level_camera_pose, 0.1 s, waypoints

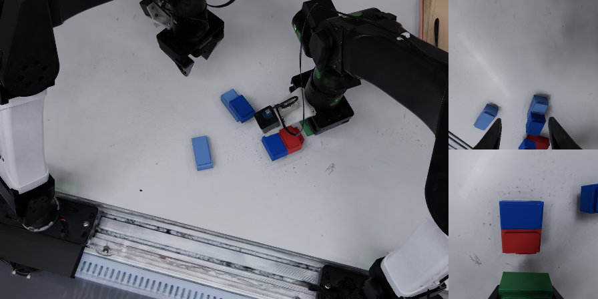R 154 638 349, -1 100 6, -39 -6 92, 47. L -63 603 454, -1 100 0, 69 1 72, 48. Camera 720, -1 91 41, 100 1 0
R539659337499600506461494592047 L484651363499600500569501572048

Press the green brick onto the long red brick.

R538662338498600506460494591033 L484651363500600500569500573048
